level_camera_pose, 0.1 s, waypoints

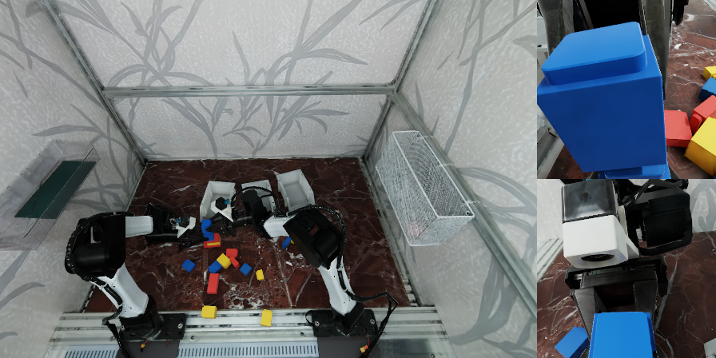R -215 753 399, -98 17 -13, -11 16 98, 31. L -244 807 388, 95 28 11, 11 -1 -99, 31. Camera 886, -1 78 63, 100 1 0
R446688350402517487489516598031 L439702347595528511511499401031

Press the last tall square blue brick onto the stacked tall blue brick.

R446690349403518486489517598000 L439702347595528511512500401000
